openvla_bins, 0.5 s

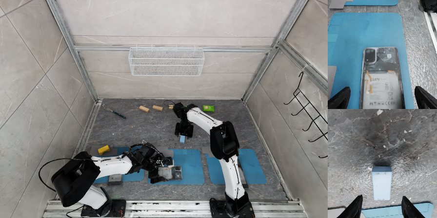R 119 171 978, -1 67 75, 98 15 -12, 57. L 7 330 835, 71 47 53, 0 75 -67, 92. Camera 891, 1 -66 -75

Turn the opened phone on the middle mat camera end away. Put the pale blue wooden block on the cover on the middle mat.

128 136 136 128 128 128 155 128 135 137 129 129 127 255
